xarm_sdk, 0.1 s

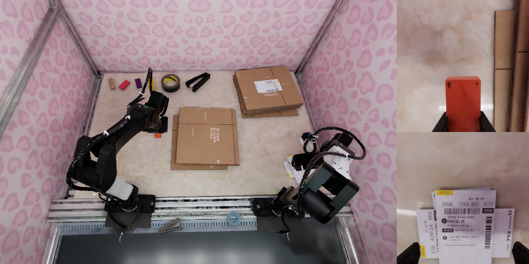R 188 -429 56, 26 4 -97, 18 -98 1, 94. L 313 214 98, 32 2 -95, 2 -100 -1, 29. Camera -158 34 941, 48 0 -88, 3 -100 1
right.set_servo_cartesian([187.6, -429.2, 55.8, 179.3, -15.1, 10.7])
right.set_gripper_position(844)
left.set_servo_cartesian([312.7, 214.2, 97.9, -179.2, -18.8, 0.9])
left.set_gripper_position(259)

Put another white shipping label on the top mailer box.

right.set_servo_cartesian([186.0, -433.1, 23.9, 179.0, -15.1, 10.3])
right.set_gripper_position(850)
left.set_servo_cartesian([312.8, 214.0, 98.0, -179.1, -18.7, 0.8])
left.set_gripper_position(111)
